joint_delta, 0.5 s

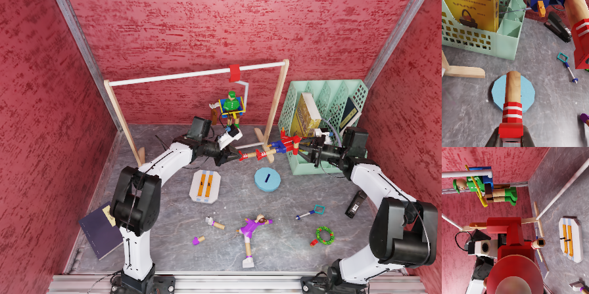R joints -8 91 62 -2 -68 64, 408 -207 256, 46 86 -21, -13 -16 -98, 26. L joints -22 111 87 -20 49 27, 409 -3 200, 13 -88 -45, -97 -22 14, 16. Camera -119 73 890, 63 -1 -77, 0 -100 2

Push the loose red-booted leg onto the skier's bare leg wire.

R499490486505507502474 L486434497540490380484
